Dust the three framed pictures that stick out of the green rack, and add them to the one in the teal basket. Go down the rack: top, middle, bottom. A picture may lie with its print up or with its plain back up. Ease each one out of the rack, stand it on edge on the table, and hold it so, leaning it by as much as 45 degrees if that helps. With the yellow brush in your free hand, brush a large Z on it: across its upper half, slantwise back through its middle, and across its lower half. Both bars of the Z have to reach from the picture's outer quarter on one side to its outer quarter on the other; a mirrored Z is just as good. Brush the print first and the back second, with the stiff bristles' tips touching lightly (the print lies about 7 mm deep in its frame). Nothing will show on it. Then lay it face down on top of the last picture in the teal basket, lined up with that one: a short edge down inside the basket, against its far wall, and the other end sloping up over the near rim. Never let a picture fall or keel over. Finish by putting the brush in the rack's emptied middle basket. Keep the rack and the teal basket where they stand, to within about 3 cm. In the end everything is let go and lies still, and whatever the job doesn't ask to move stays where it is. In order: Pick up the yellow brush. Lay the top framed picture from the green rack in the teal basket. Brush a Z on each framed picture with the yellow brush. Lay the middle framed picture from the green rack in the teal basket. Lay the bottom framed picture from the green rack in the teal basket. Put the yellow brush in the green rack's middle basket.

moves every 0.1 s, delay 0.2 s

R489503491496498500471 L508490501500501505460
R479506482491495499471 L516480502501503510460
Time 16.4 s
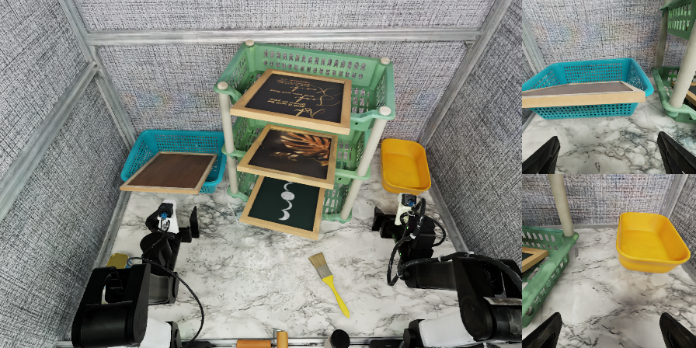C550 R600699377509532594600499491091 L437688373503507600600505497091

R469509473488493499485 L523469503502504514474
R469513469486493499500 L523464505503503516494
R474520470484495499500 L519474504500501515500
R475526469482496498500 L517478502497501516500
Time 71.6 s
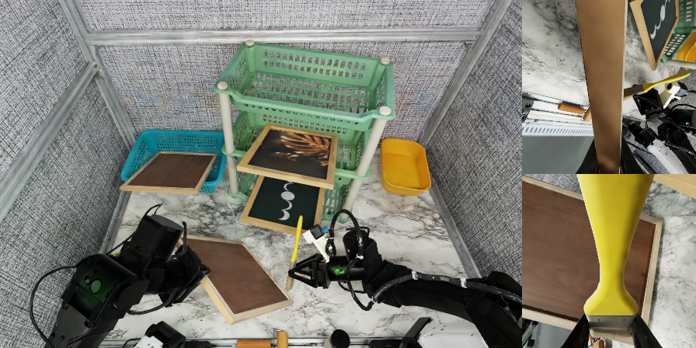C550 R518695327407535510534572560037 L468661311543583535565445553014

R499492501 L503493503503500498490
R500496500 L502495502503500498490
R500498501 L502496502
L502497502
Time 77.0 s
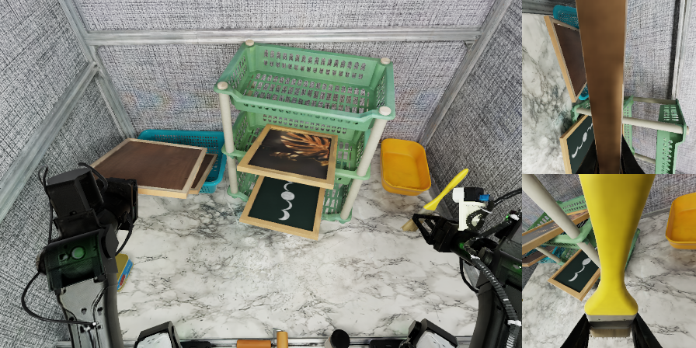C550 R594656344461542582587545518037 L426633355496546588514413547014

L488498542511500499490
L491503542510501499490
L493505542509501498490
L494505540509502499490
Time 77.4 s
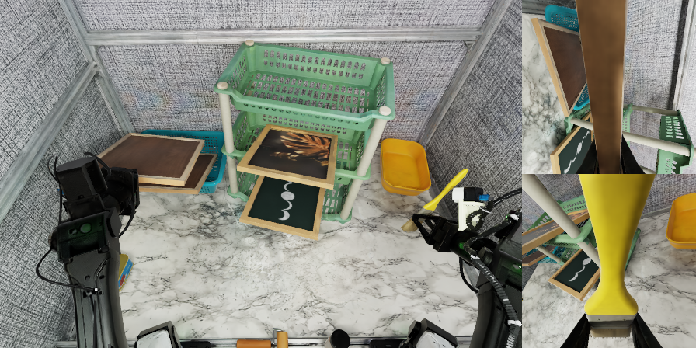C550 R593656344461542582587545518037 L423638365497546589511412546014

L495507540509502499490
L496509538509502499490
L497509536508502499490
L498513532507502499490
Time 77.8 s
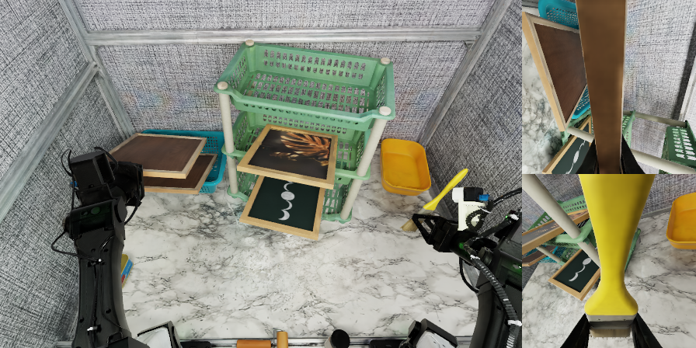C550 R593656344461542582587545518037 L421647376499547589507412546014

L497517529506502499490
L498514524506502499490
L498514519505502499490
L498511514505502500490
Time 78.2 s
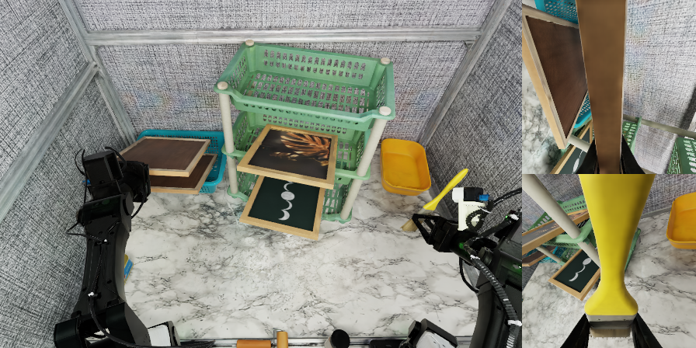C550 R593656344461542582587546518037 L420657384502549587505413549014

L498509511505502500490
L498506510505501501490
L498504508505501501490
L498502506505501501490
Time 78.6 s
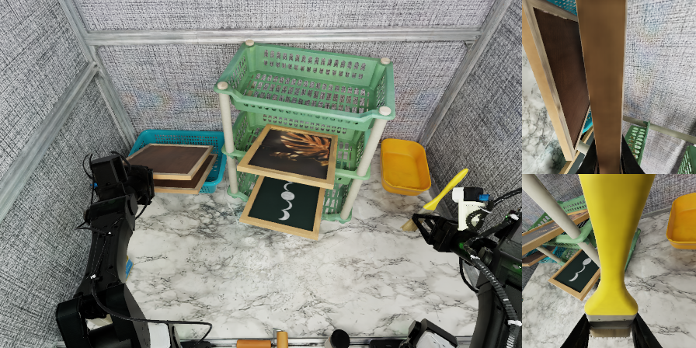C550 R593656344461542582587545518037 L420665386504551586503414551014

L497501504505501501490
L498500504505501501490
L498500504505501501490
L497501504504501501490
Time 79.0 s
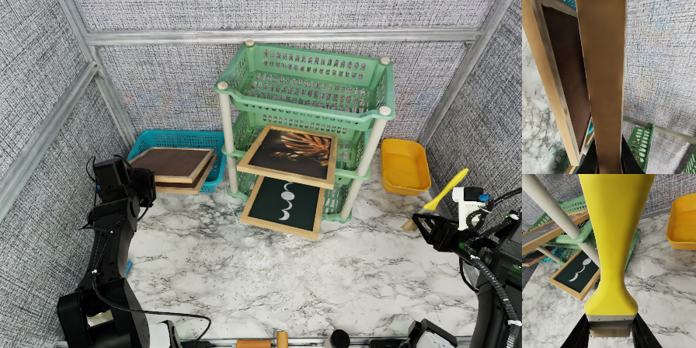C550 R593656344461542582587545518037 L420668387504551586503414551014

L497501504504501501490
L497499503504501501490
L497497503505501501490
L496494503505500502490
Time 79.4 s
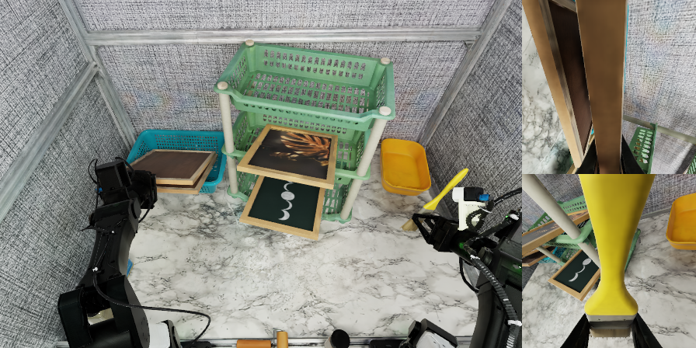C550 R593656344461542582587545518037 L420670387505552585503415552014

L496493504505500502490
L496492504505500502490
L496493503505500502490
L496494503504500502490
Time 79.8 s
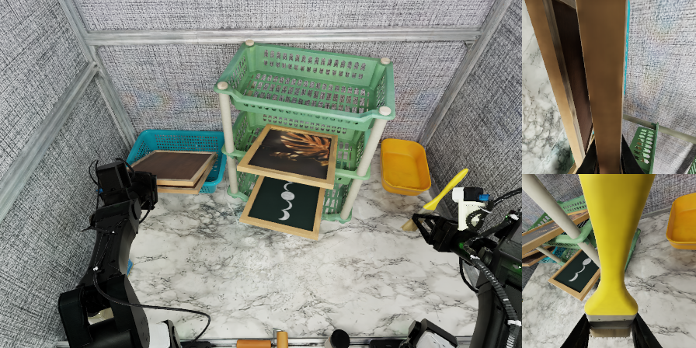C550 R593656344461542582587545518037 L420670387505552585503414552014

L497495502503500501490
L499496501
L500498500
hold
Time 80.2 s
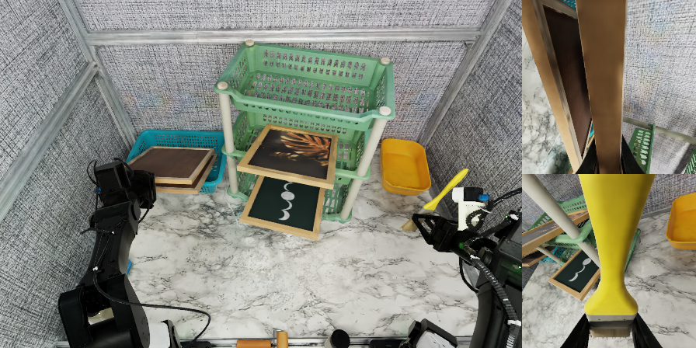C550 R593656344461542582587545518037 L419669388504549587504413548014

hold
hold
hold
hold
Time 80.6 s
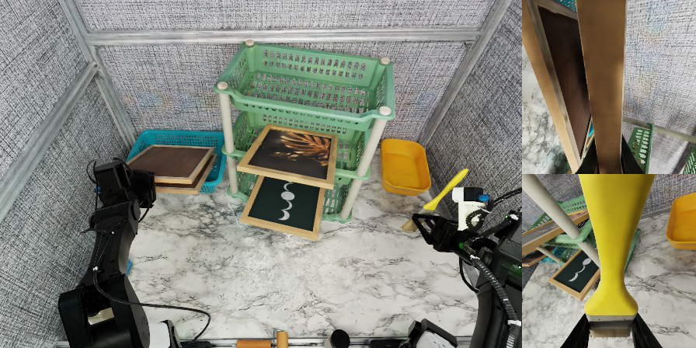C550 R593656344461542582587545518037 L419669388505548587504412548014

L500509506
L500516512
L500519515
L501520515498500500490
L501515513
L502510512
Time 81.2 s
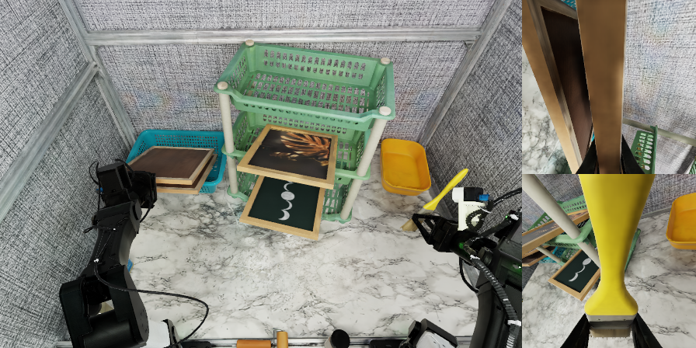C550 R593656344461542582587545518037 L418675390505550587503413550014

L502507512
L502507510500500500490
L501508509
L502508508
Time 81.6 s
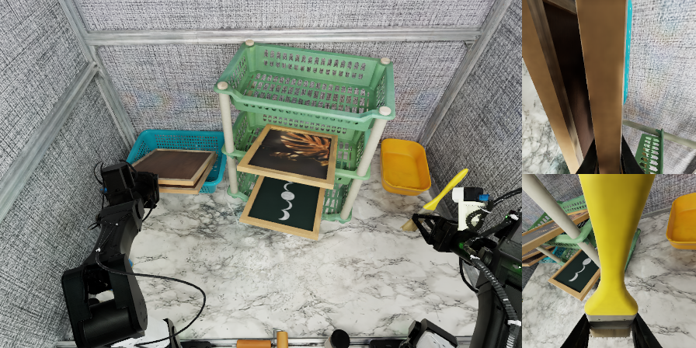C550 R593656344461542582587545518037 L418677393506550587504413550014

L502507507
L502507507
L502506506
L503505505
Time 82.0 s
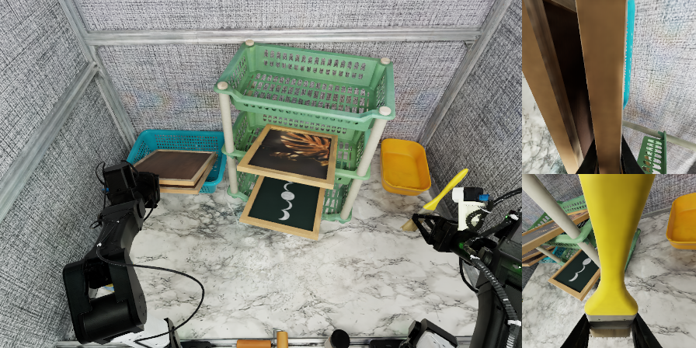C550 R593656344461542582587545518037 L418679394506550586504413550014

L503504503
L503503503
L503504503
L503504503
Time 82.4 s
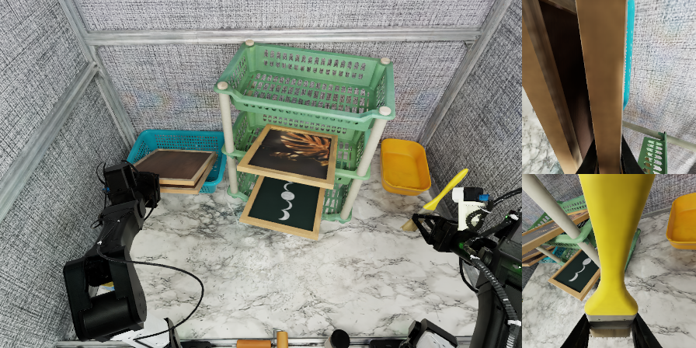C550 R593656344461542582587545518037 L418680395506550586504413550014

L502503502
L501502501
hold
hold
L499502500
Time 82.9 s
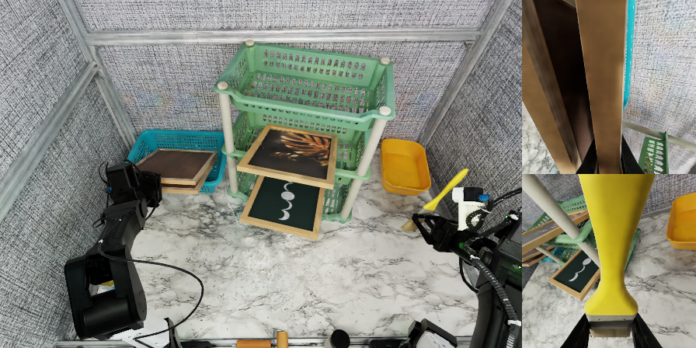C550 R593656344461542582587545518037 L419680395506550586504413550014

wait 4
L499501499499499500514
L499501499500499500513
L499501499499499500511
L501505497
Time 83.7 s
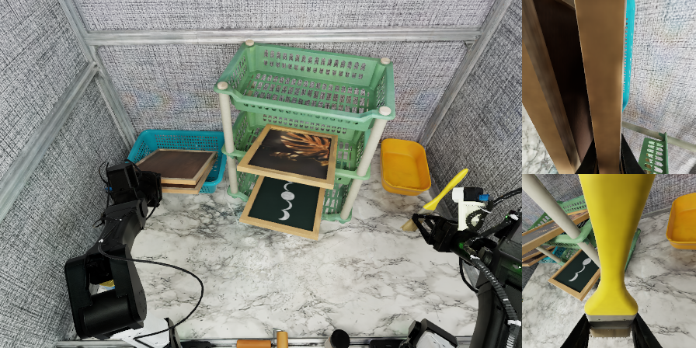C550 R593656344461542582587545518037 L418679396505548588504412548026

L502508495496500499500
L502508495496500499500
L501507492496500499500
L501505489497501499500
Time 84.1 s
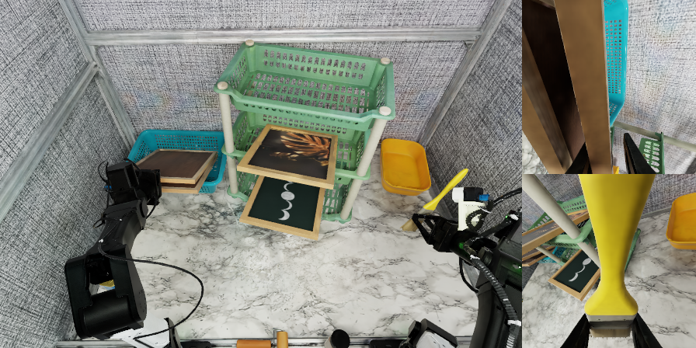C550 R593656344461542582587545518037 L418679396505548588504412548026

L501502485
L501499481
L501495477
L500491475
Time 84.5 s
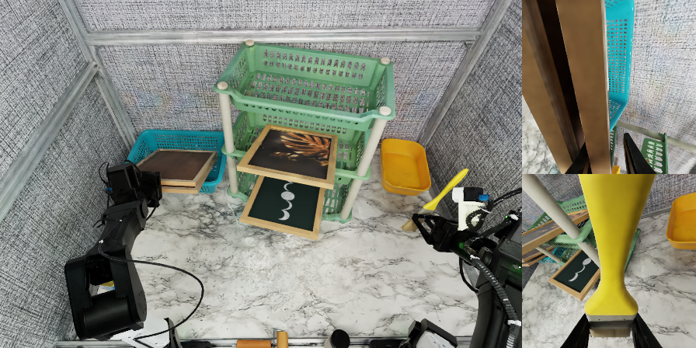C550 R593656344461542582587545518037 L419680394505550587504413550026

L498486470
L499483466
L513484470498503499500
L529495475495503498500
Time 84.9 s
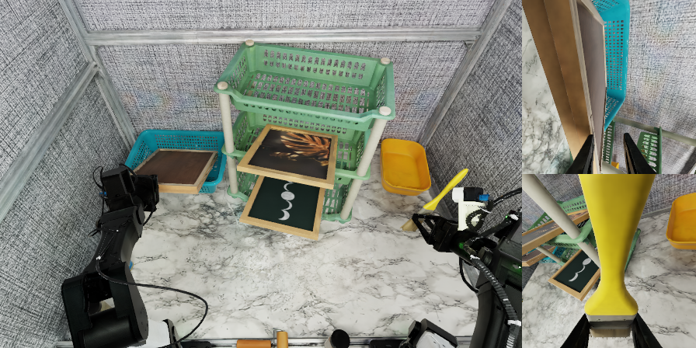C550 R593656344461542582587545518037 L418670387503544590505410544026

L535506481492504497500
L539509482492503497500
L536508481492501497500
L537505481493499497500
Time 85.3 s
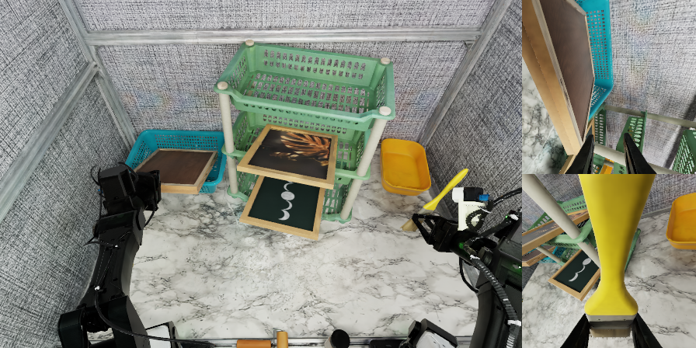C550 R593656344461542582587545518037 L428664384509543590507410542026

L525508484493498498500
L523508484493498498500
L524507483493498499500
L530502481494498499500
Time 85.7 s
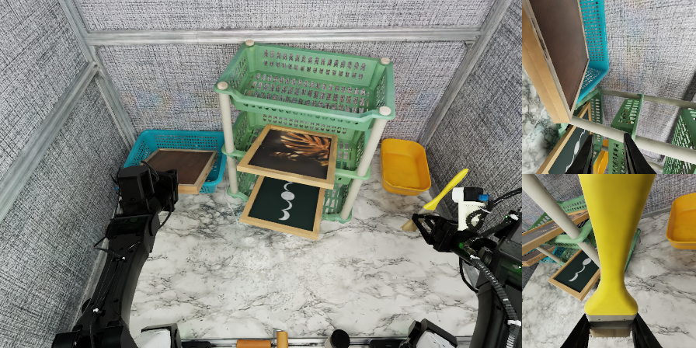C550 R593656344461542582587545518037 L441660380512542590507409541026

L524502484495499499500
L521500485495497499500
L522498485496497499500
L530493483497498500500
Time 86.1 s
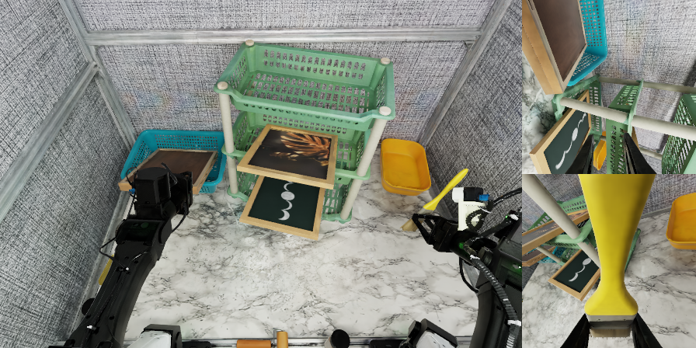C550 R593656344461542582587545518037 L450658376515542590507409541026

L522494486497498500500
L519494487497497500500
L520497486497497500500
L527496483497499501500
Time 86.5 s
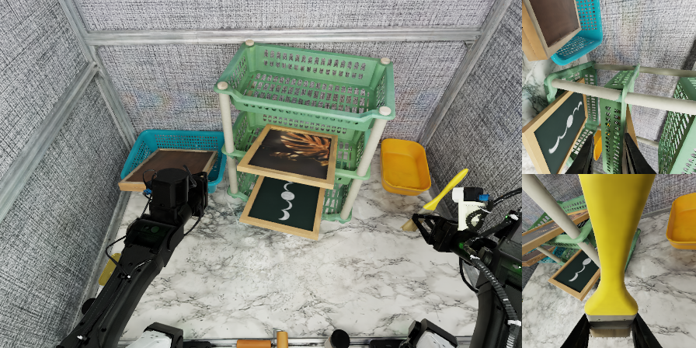C550 R593656344461542582587545518037 L462653373518540590507408540026

L520498486497498501500
L518496488497497501500
L521497488497497501500
L528497487497498501500
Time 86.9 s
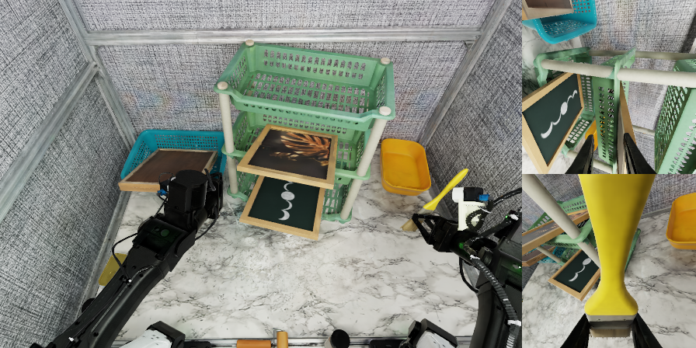C550 R593656344461542582587545518037 L473649369521538590507408538026

L521503491497498502500
L520507494496497503500
L523508494496497504500
L532504493497498503500
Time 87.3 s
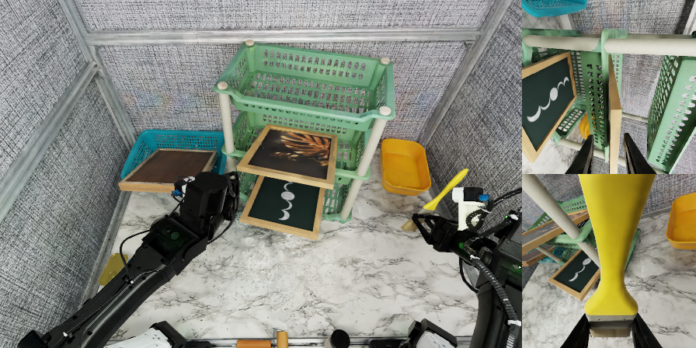C550 R593656344461542582587545518037 L483644365525536590506407536026

L523505494497498503500
L521506496498496504500
L521507497498496504500
L524507497498497504500
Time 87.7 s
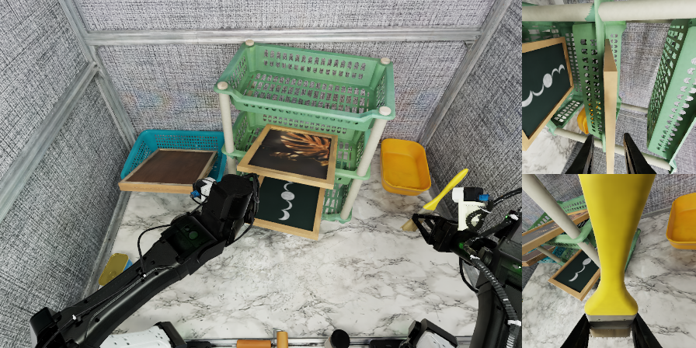C550 R593656344461542582587545518037 L496642362527535590506406534026

L520508497498497504500
L514507499499496504500
L511507500499497504500
L509508500499497504500
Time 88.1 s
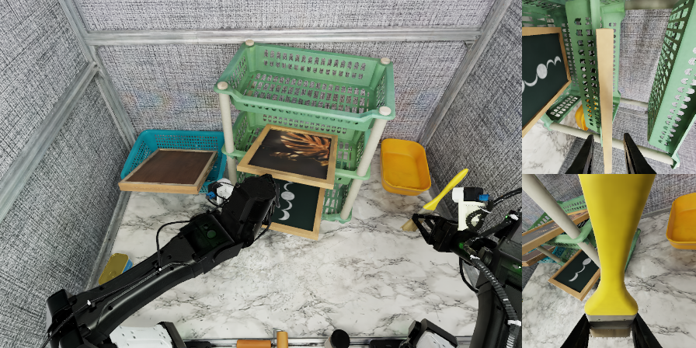C550 R593656344461542582587545518037 L505642360528534590507406534026

L507507501499497503500
L507507501499498503500
L506507501499498503500
L507507501499498503500
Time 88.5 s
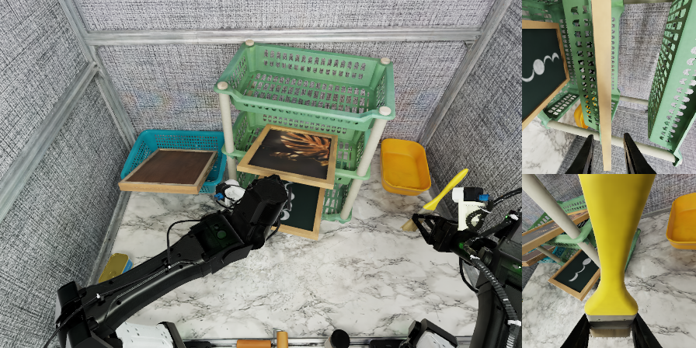C550 R593656344461542582587545518037 L508641360527534590507406533026

L507507501498498503500
L505508501498498504500
L502508501498498504500
L499510501498498505500
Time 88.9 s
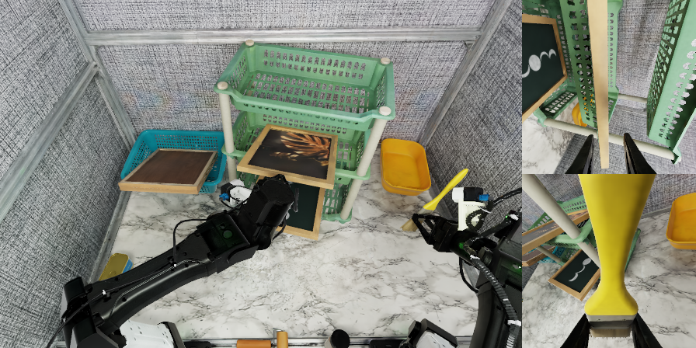C550 R593656344461542582587545518037 L511641360528533590506406533026

L498511501498498505500
L498511501498498505500
L498511501498499505500
L498511501498499504500
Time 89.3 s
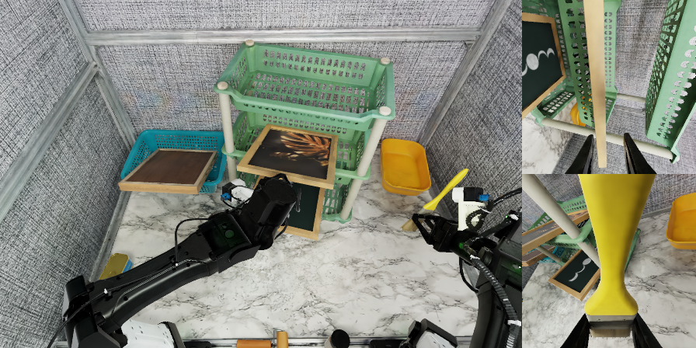C550 R593656344461542582587545518037 L511641360527533591506406532026

L498508500498499503500
L498507500498499503500
L498505500
L499502500
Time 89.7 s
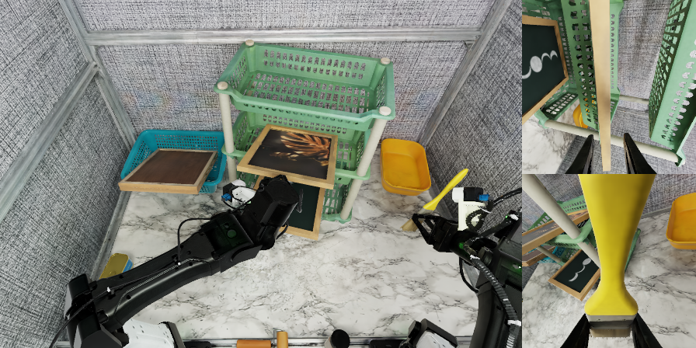C550 R593656344461542582587545518037 L511642360525535590508406534026

hold
L500498500
L500498500
hold
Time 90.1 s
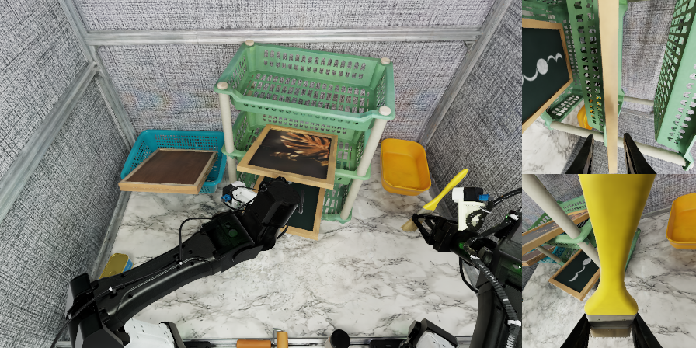C550 R593656344461542582587545518037 L510643360524536590509407535026

hold
L503501509501500499519
L505504517501500499519
L506504516501501499510
L506504518
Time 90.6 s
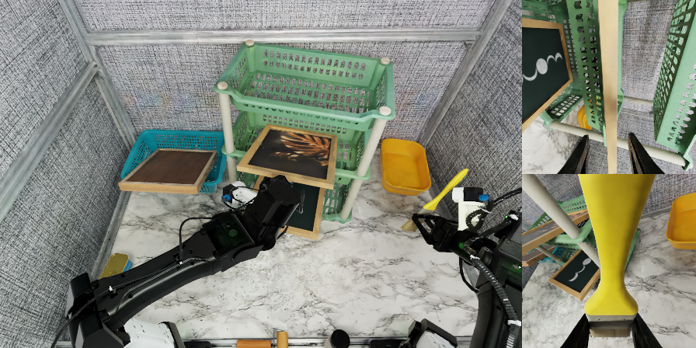C550 R593656344461542582587545518037 L511645362523536590509407535045

L507501516
L508500517
L508500514
L507499512
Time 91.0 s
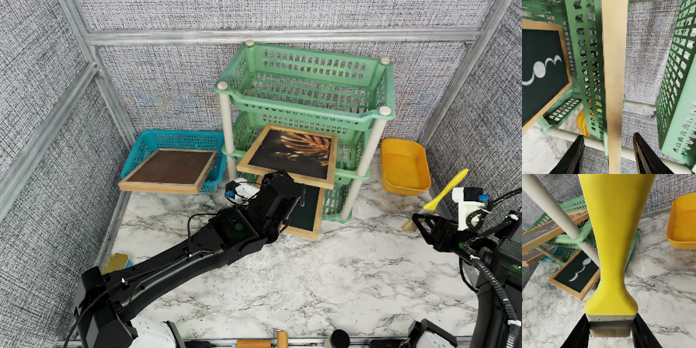C550 R593656344461542582587545518037 L512647366523537590509407535045

L506498510
L506499511
L506499511
L506500511
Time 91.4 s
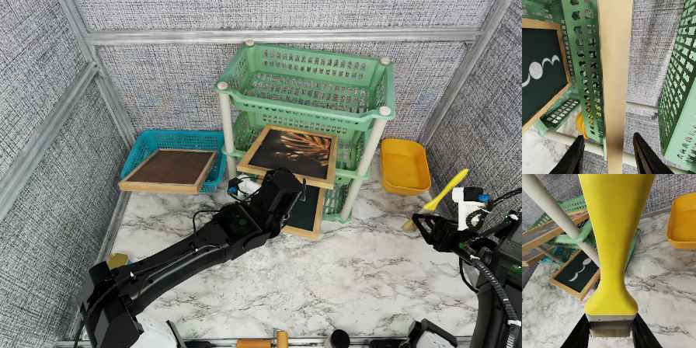C550 R593656344461542582587545518037 L513647369523536590509407535045

L505499510
L504498507
L503497505
L503497504
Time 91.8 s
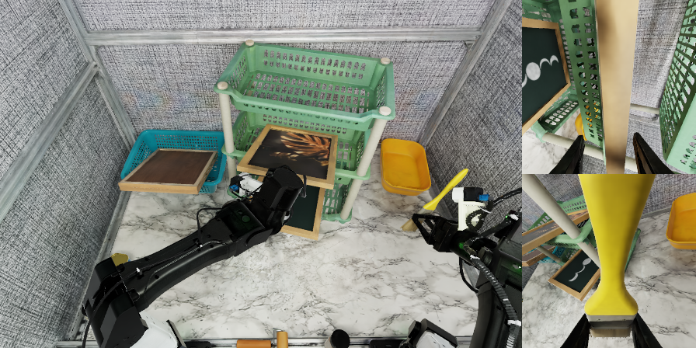C550 R593656344461542582587545518037 L513648371523536590509407535045

L503497504
L503497504
L502498503
L502499502
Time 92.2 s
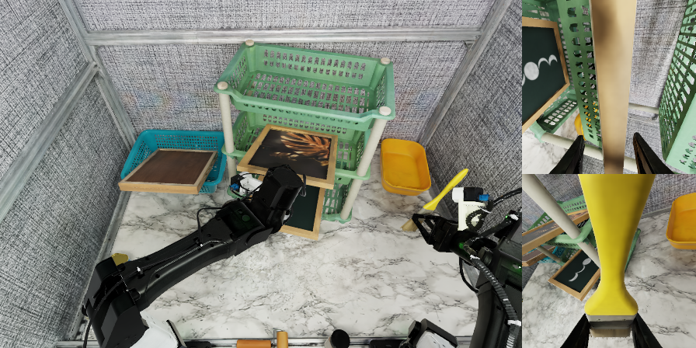C550 R593656344461542582587545518037 L514648371524536590509407535045

hold
hold
hold
hold
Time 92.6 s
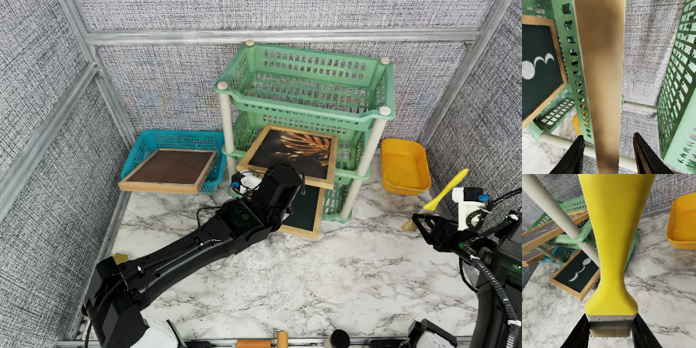C550 R593656344461542582587545518037 L514647372526535590509406534045

hold
L499501500499499501460
L499501500499499501460
L499501500499499501477
L499501499500499500487
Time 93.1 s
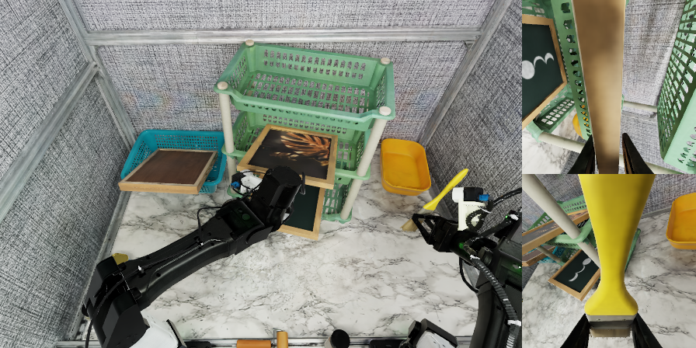C550 R593656344461542582587545518037 L515647372526535590509406534014

L498501499500500500487
L498501499500499500487
L498498496502499500490
L497495494504499499490
L496492491506499498490
L493489490507499497490
L493488490506499498490
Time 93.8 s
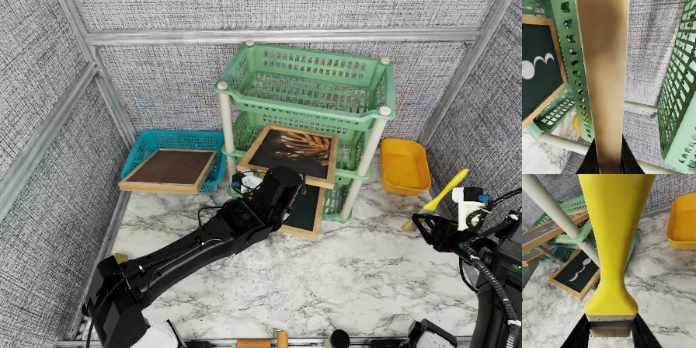C550 R593656344461542582587545518037 L515648372526534590508406533014

L493487491505499498490
L494488493505499498490
L495488494505499498490
L495488494504499498490
